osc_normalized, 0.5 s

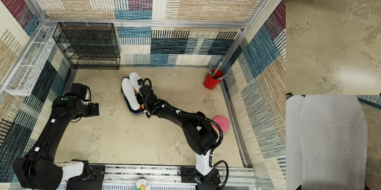R 452 15 112, 74 30 -59, 42 -90 7, 59. L 280 299 172, 23 6 -97, 19 -98 -1, 90. Camera -19 -8 910, 49 2 -87, 2 -100 -1

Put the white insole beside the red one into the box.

[0.001, 0.003, -0.002, 0.002, 0.003, 0.003, -0.15, 0.000, 0.000, 0.000, 0.000, 0.000, 0.000, -0.96]
